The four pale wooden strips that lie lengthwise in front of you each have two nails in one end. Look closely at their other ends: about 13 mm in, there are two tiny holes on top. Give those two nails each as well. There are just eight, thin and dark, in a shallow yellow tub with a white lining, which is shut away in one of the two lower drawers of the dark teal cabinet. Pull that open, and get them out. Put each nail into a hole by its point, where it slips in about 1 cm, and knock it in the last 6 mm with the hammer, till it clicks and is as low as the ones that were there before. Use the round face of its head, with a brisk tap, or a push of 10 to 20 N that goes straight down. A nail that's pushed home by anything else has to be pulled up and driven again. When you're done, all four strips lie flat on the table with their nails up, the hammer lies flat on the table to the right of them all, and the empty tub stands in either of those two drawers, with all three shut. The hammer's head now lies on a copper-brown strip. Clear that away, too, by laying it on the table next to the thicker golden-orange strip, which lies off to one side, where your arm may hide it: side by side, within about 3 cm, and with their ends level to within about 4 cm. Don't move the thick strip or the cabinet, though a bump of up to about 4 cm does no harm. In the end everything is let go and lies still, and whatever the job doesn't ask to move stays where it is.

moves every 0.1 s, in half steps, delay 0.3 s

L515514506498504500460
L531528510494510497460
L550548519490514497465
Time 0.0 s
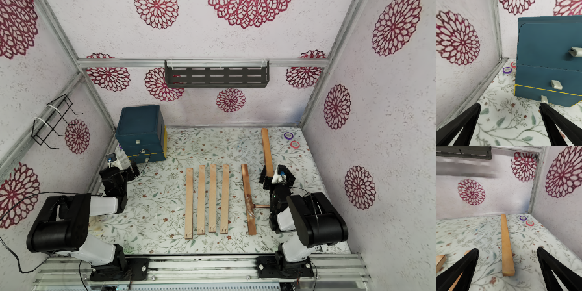C550 R569685370515506599599498485094 L389690380465528590593501536093

L563554524491518495486
L565548527493518493493
L564540533497518494500
L566534535499520492500
L566536535499520492500
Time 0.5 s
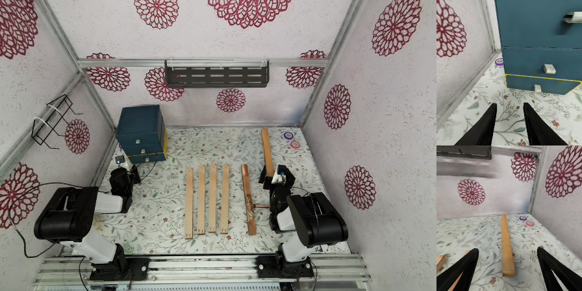C550 R569685370515506599599498485094 L396700381472536589596504529041

L553532543501516492500
L539528554503512492500
L520516561505508495500
L511508558507506495500
L506500549507504495500
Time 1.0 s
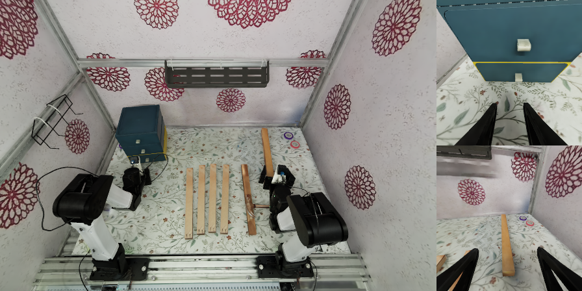C550 R569685370515506599599498485094 L407710387483543589598503518041

L503500541504504497500
L502502534
L498504528
L496508518
L496512514
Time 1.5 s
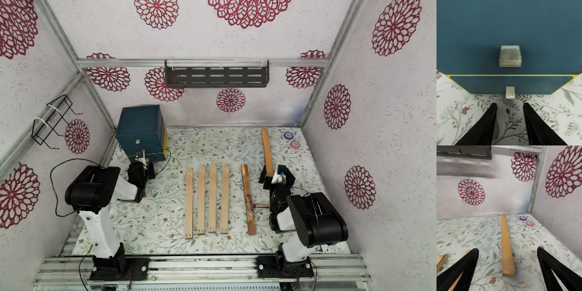C550 R569685370515506599599498485094 L410712397486541590599500515041

L496512516
L495510520
L495510522
L496510516
L497512508
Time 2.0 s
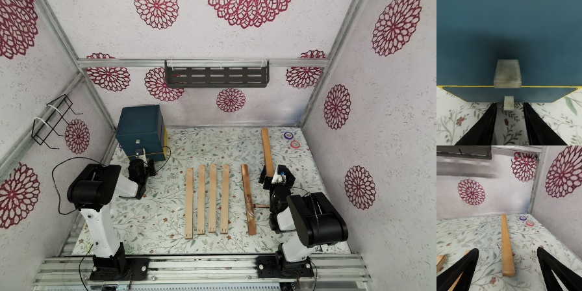C550 R569685370515506599599498485094 L409711400487540591599500515041

L498514502
L498514502
L498512502
L498512502
L498508502
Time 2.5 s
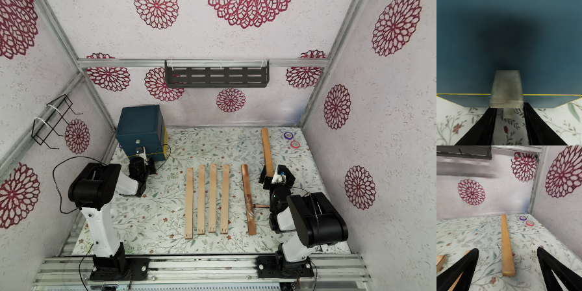C550 R569685370515506599599498485094 L409711402487540591599500515041

L498504502
hold
hold
hold
hold
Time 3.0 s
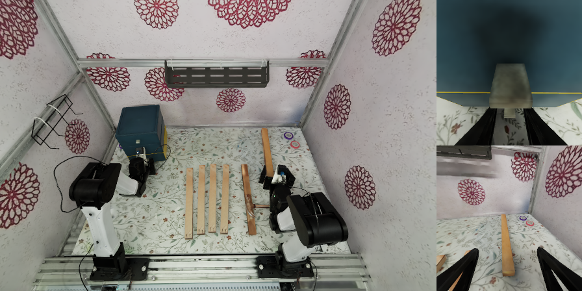C550 R569685370515506599599498485094 L409713402487541590599499515041

hold
L500498502500500500460
L500498502500500500460
L500498502500500500482
L502498500500500500487
L502498500500500500487
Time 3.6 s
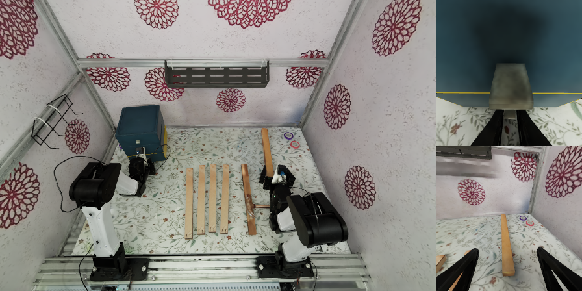C550 R569685370515506599599498485094 L409713402487541590599499515015

L500498500500500500487
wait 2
L504498484
L506498469
L510498443
L511498419
L510498407
L513498405
L515498405
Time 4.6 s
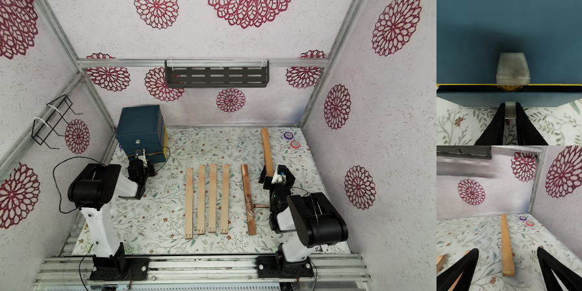C550 R569685370515506599599498485094 L409713398487541590599499514015

L515496405
L514496407
L513496415
L511496435
L507494444
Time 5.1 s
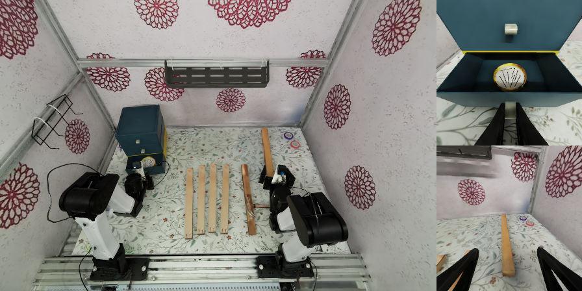C550 R569685370515506599599498485094 L411713381488542590599499514015

L507494450
L506494452
L504494466
L504494470
L504494472
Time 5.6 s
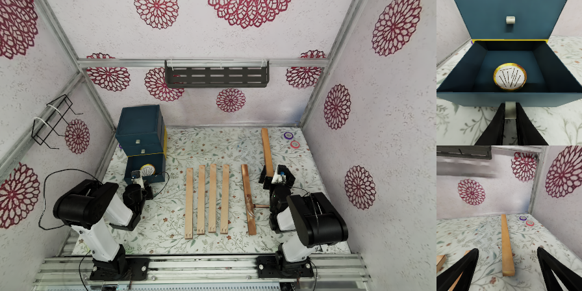C550 R569685370515506599599498485094 L413713369488542590599499514015

L504494470
L503494476
L503494476
L503494474
L504494472
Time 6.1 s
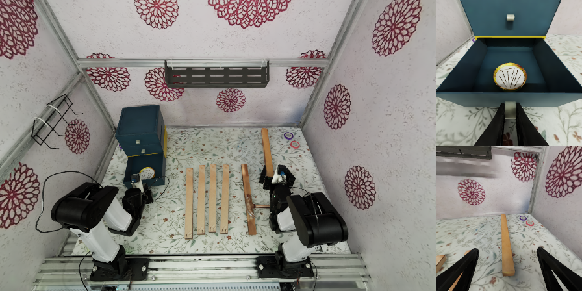C550 R569685370515506599599498485094 L414713365487542590599499514015

L503494476
L500494484
L500494488
L500494488
L500494488
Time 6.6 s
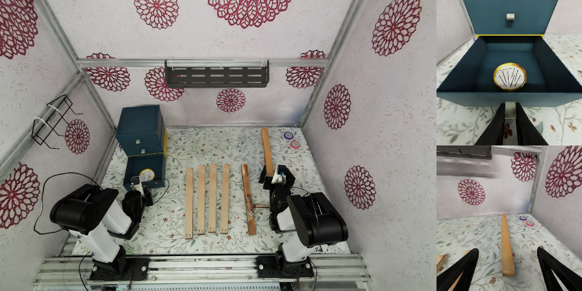C550 R569685370515506599599498485094 L414713363487542590599499514015

L500494488
L499494492
L499494496
L500494500
L500494500
L500494502
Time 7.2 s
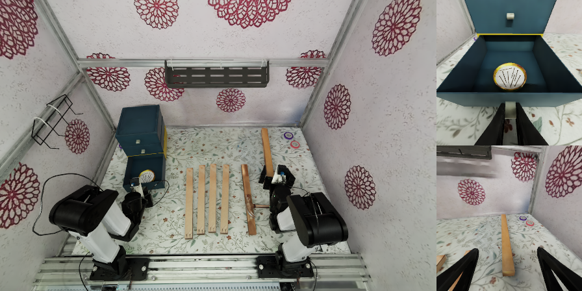C550 R569685370515506599599498485094 L414713361487542590599499514015

L497494504
L497494504
L497494504
L497494504
L499494504
L497494504
L497496504
L497496504
L499496504
L499496504
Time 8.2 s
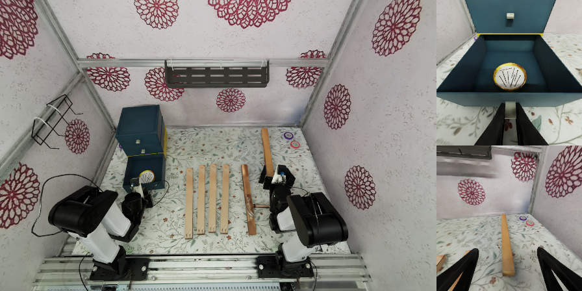C550 R569685370515506599599498485094 L415713361487542590599499514015

L499494504
L499496504
L499496504
L499496504
L499496504504498501514
L499496504504500501509
L499496504502498500507
L503512496494500497500
L503520490491500495500
L504522488491502495500
L504522488490502497500
L507506479484502496500
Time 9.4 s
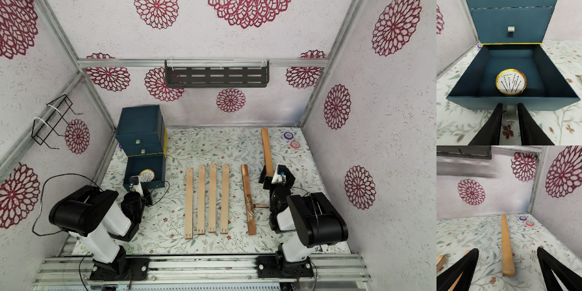C550 R569685370515506599599498485094 L414709363485537592599501516023

L508488469478502495500
L508456471471502494500
L504450472456502494500
L504470482426506496500
L504494484400510497500
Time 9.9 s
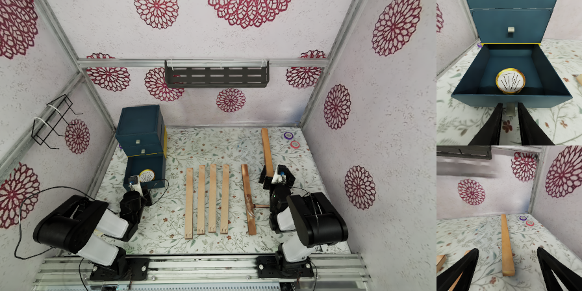C550 R569685370515506599599498485094 L414705361486538591599499516023

L511530506381518498500
L519548523373526497500
L529562528377530498500
L530568516385534497500
L523560491410530496500
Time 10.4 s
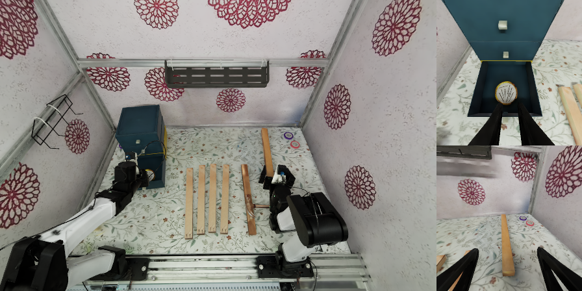C550 R569685370515506599599498485094 L417688371490563577599499513023

L513554478432522495500
L506560456454514496500
L501564460468510498500
L500546470480506497500
L499532478486504498500
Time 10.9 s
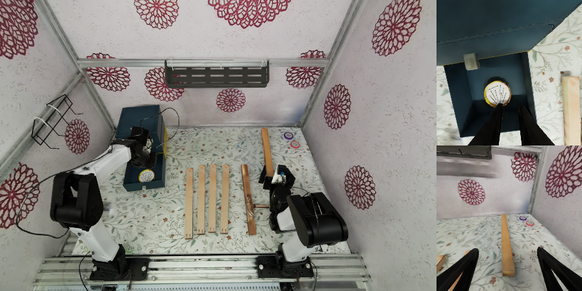C550 R569685370515506599599498485094 L422698382499594534600502498023

L498520482490504497500
L498516484492504497500
L498516484492504497500
L496514485492502499500
L497510490494502499500
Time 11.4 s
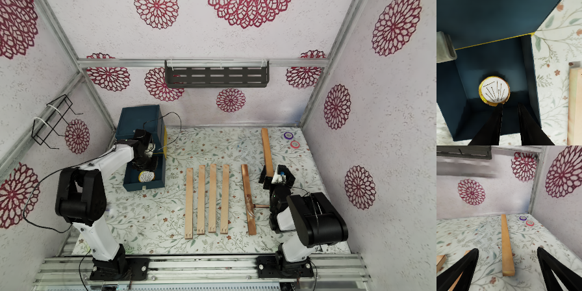C550 R569685370515506599599498485094 L422703380500596527600501496023

L497508492
L499508492
L499506492
L499504494
hold
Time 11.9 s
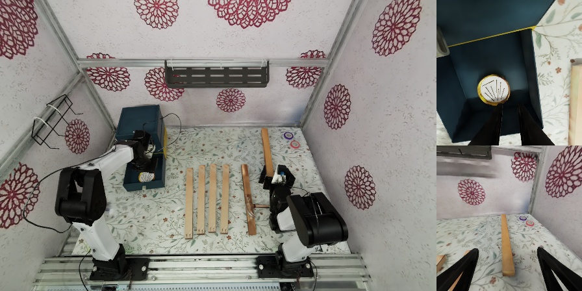C550 R569685370515506599599498485094 L422704379501597525600500494023

hold
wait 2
L500512502500500500490
L497526504502500500490
L497538506502500498495
L498540512506502499500
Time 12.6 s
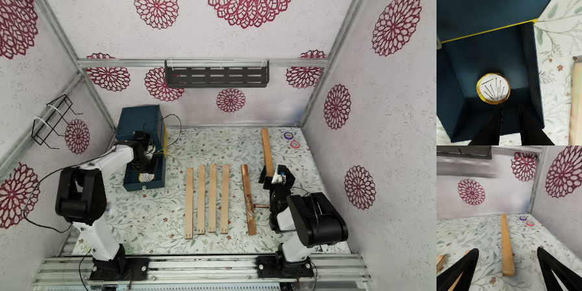C550 R569685370515506599599498485094 L422705378501597524600500494021

L500522518508502499500
L501518520510502499500
L503514523510502499500
L502518518508502499500
L502518516506502499500
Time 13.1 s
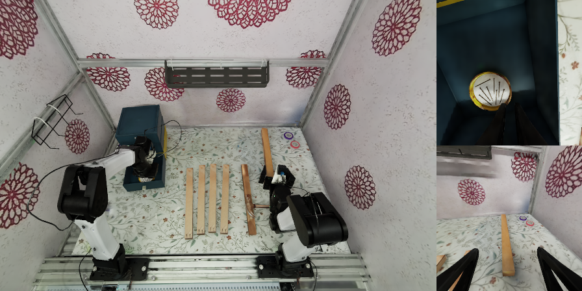C550 R569685370515506599599498485094 L421712376501598521600500494014

L502516514506502499500
L502508514508500499500
L502510514506500499500
L502510514506500499500
L502510514
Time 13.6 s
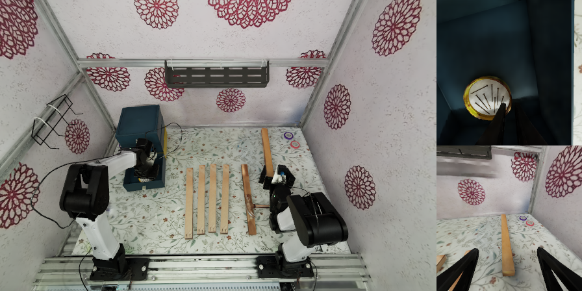C550 R569685370515506599599498485094 L421716377501597523600500493014

L500504512
L500500512
L501498510
L503498508
L503498508
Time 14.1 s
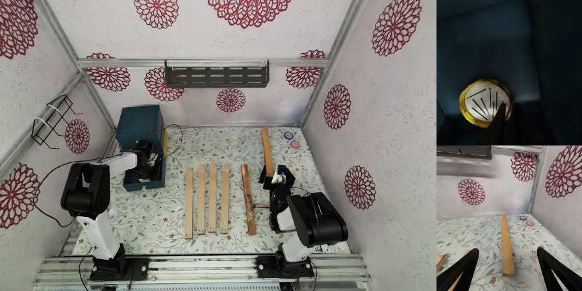C550 R569685370515506599599498485094 L421718378502597524600500493014

L503498506
L501498506
hold
hold
hold
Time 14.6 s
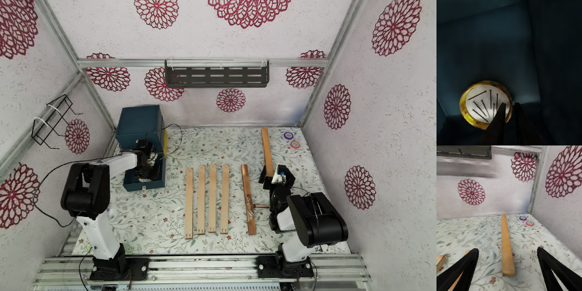C550 R569685370515506599599498485094 L421718378502597525600500493014

hold
L500500500500500500487
L500500500500500500487
hold
hold
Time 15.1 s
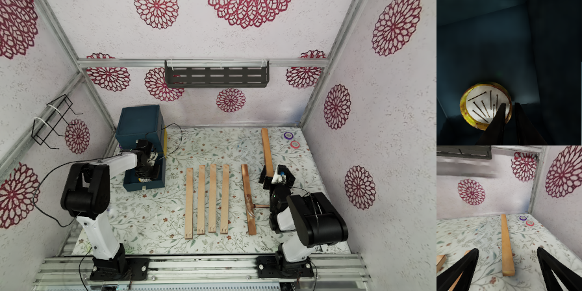C550 R569685370515506599599498485094 L421718379502597525600500493009

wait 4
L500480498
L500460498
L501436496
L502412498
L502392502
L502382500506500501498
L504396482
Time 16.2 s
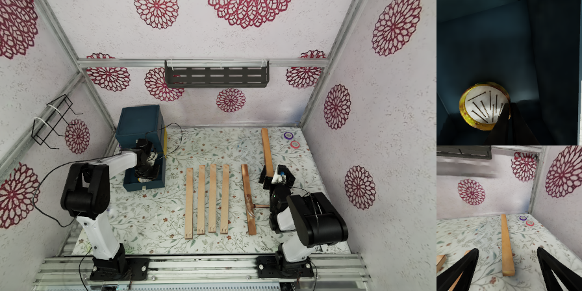C550 R569685370515506599599498485094 L421716378502597523600500493003

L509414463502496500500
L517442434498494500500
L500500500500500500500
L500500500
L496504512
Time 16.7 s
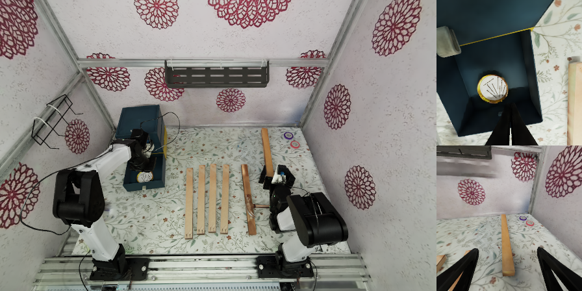C550 R569685370515506599599498485094 L421700377502597526600500493000

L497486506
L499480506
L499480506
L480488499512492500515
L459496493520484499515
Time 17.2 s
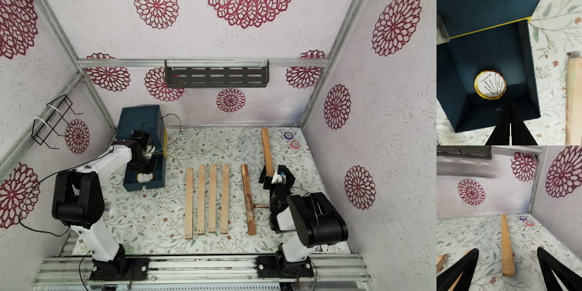C550 R569685370515506599599498485094 L422702376502597523600500492000

L433504489522472501512
L418500497522464501500
L441490516520472501500
L443494523514472502500
L442498525508472501500
L451500518504476501500
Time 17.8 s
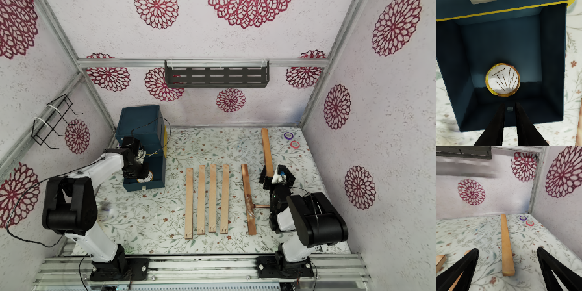C550 R569685370515506599599498485094 L413705372500596528600499504015

L457512521500478502500
L467516524498482502500
L475520523498486502500
L477520519500488502500
L486518514502492502500
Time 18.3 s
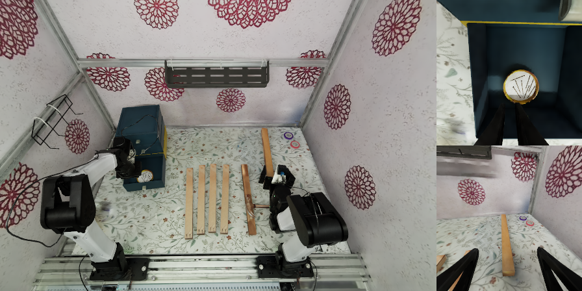C550 R569685370515506599599498485094 L404707374497596529599498517015

L490516513504494503500
L490512511504494503500
L491516507504494503500
L492522501502494502500
L492522499500494502500
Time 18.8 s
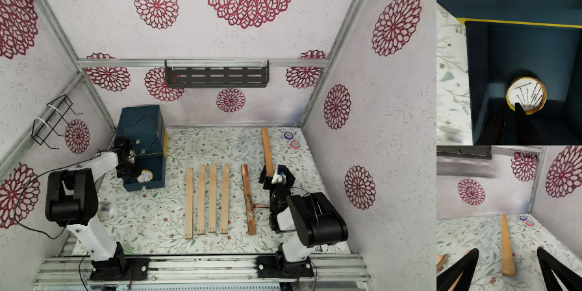C550 R569685370515506599599498485094 L402711377496596528598498520015

L492522499498494502500
L492522501500494502500
L492518499499494504500
L492514497500494502500
L494510497500494502500
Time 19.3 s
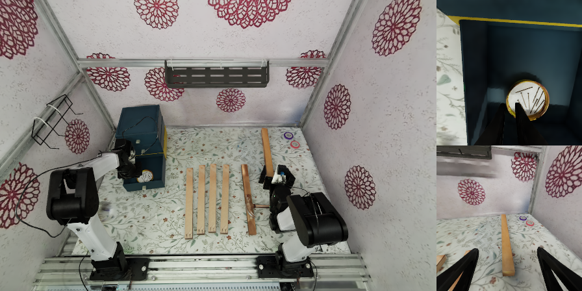C550 R569685370515506599599498485094 L402713377496596529598498520015

L494508497500494502500
L492508497498494502500
L495508495498494502500
L494508497497494504500
L494504497
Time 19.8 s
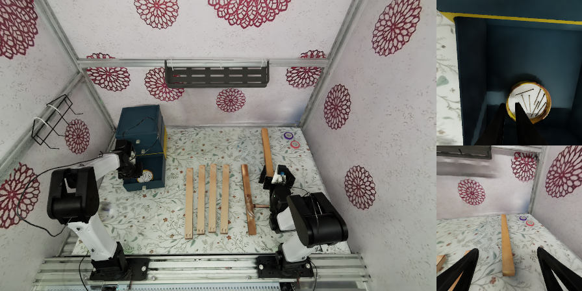C550 R569685370515506599599498485094 L402714378496595530598498520015

L496502497
hold
hold
hold
hold
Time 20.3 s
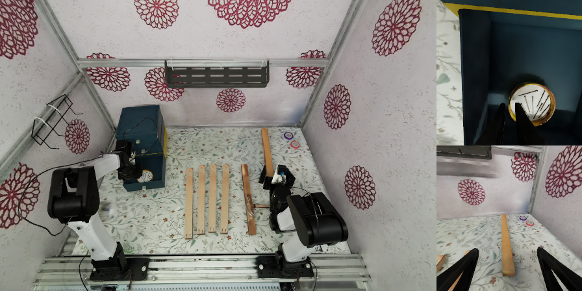C550 R569685370515506599599498485094 L401715377494596529597499523015

L502504498498504500500
L503510494496504499500
L505514495496504499500
L505518495496504499500
L504512497
L502506500
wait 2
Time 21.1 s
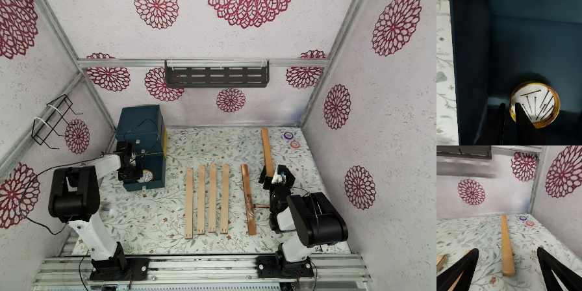C550 R569685370515506599599498485094 L401717376494596527597500523015

L502500502500504498485
L502502502500504500485
L504500501
L504500501
L502502500
